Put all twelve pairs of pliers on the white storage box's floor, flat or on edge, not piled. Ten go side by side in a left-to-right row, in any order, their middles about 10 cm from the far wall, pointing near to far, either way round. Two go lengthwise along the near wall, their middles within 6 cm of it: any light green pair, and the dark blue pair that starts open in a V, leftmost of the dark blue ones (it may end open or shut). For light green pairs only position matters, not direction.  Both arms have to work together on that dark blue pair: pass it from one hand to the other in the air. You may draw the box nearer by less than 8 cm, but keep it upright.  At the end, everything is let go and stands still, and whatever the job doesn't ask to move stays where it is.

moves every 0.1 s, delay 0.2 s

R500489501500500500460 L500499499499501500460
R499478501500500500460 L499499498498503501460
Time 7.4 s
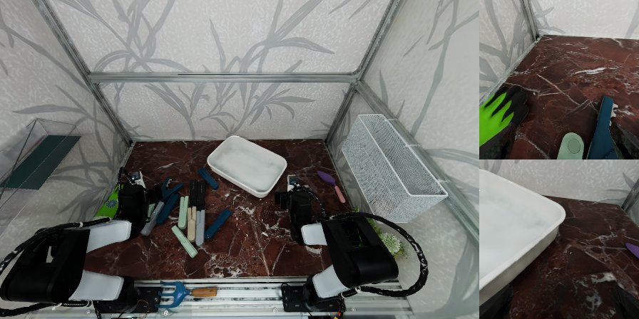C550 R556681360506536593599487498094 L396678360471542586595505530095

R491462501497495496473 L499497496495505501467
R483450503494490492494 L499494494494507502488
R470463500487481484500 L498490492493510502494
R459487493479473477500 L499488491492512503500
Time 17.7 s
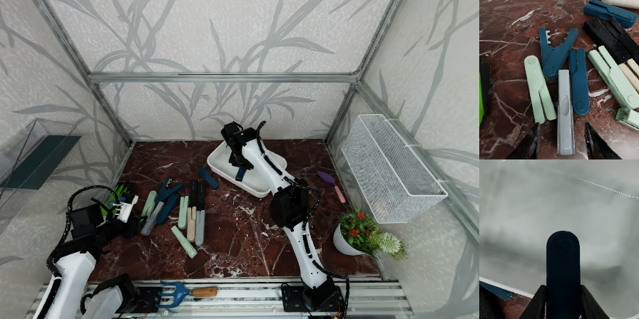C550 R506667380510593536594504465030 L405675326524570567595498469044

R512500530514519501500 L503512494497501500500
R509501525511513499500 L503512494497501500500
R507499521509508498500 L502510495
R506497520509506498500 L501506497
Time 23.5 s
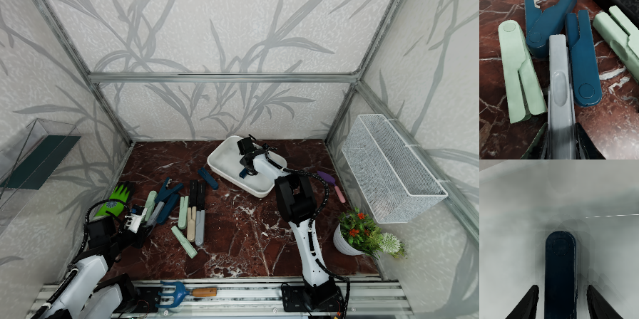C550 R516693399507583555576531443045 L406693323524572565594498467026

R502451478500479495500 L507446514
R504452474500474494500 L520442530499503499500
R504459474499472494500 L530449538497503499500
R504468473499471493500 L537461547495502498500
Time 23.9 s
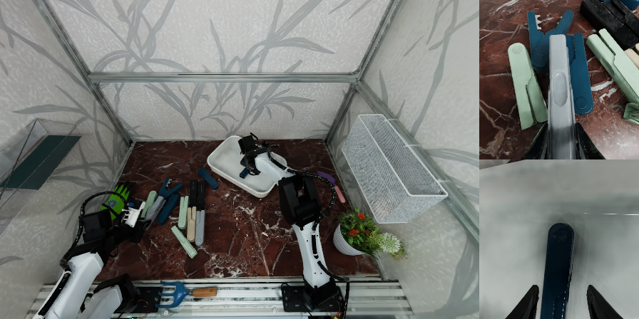C550 R517687394504585553584526452045 L408682326526571566593499464026

R503474471499470493500 L536467553495499498500
R502476469500469493500 L536471557497498498500
R501474470501469494500 L538469562500498498500
R501473471503469495500 L542473563501499498500
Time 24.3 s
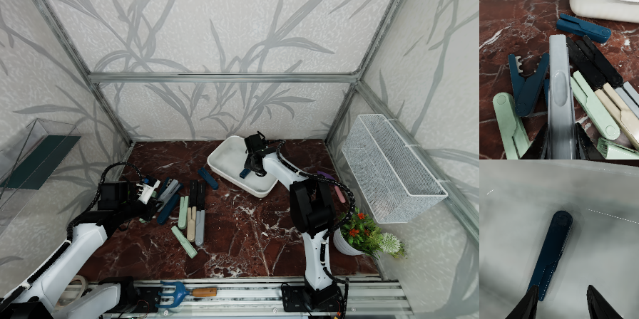C550 R519681387496586551595519474045 L422671341534573558589494455026

R500473472504468496500 L546476564502499498500
R500476471505468496500 L550481563503500498500
R498477472506468496500 L552484563503500498500
R498478471507468497500 L554489561503500498500
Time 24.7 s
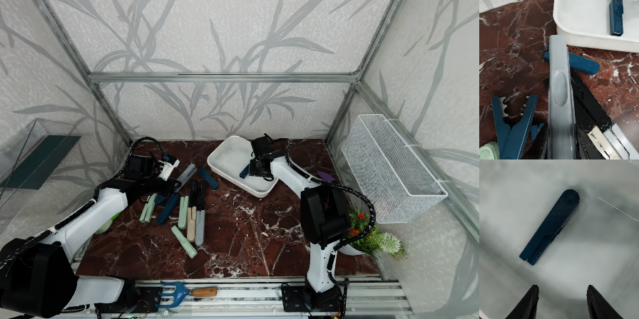C550 R521677378488587547599513501045 L438666359539575554586491451026

R497478472508468497500 L556492560503500497500
R497479471509468498500 L557497556503501497500
R496480472510468498500 L558501554502501498500
R496482474510471499500 L559506551501501498500
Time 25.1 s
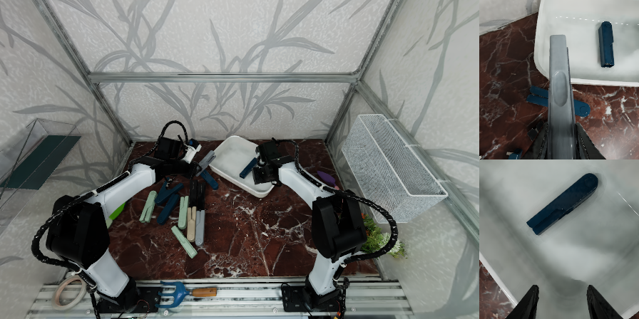C550 R523675368479587544595507532045 L460666380544573552583488445026

R495483477510474499500 L561511548500501499500
R495485482509479500500 L553514539499500499500
R495486486508482501500 L546516532499500500500
R495486492506487502500 L532514522
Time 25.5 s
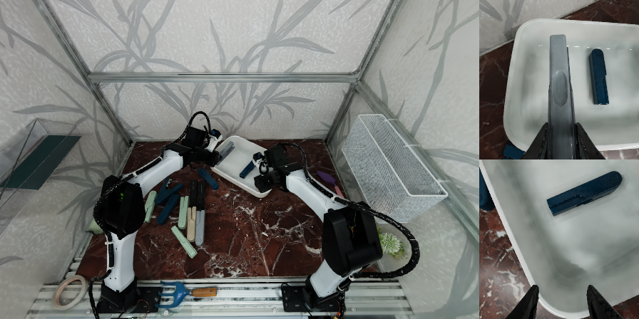C550 R523674361471586542585502553045 L481669397550571550579486441026

R495486495505492502500 L523510518499498500500
R495486497505494503500 L512505510
R495486497504496503500 L505501506
R495486497504496503500 L501500503
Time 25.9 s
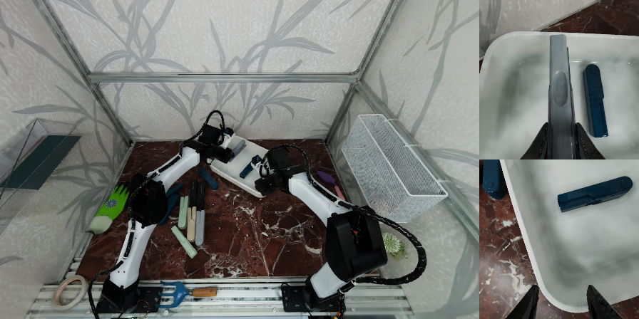C550 R523674360469586541580500560045 L490674403551571548578485440026

R495487497504497503500 L501498503
R496488497503497503500 L502498504
R497493498502498502500 L502498503
R498499499 L502500502
